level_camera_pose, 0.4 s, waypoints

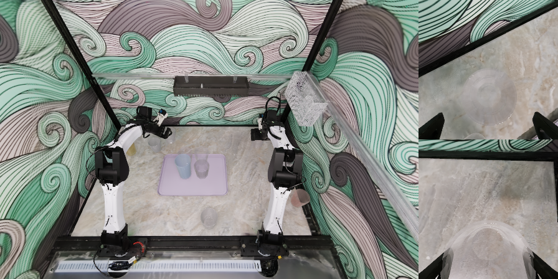R 297 763 677, -1 85 53, 100 -1 3, 82. L -271 749 716, 33 75 58, 87 0 -49, 96. Camera 879, 0 76 65, 100 0 0
R574691419499585553600499503082 L432687429533575558587500451096

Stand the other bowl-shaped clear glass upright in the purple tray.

R557686412484583554596500529071 L432687429533575558587500451097
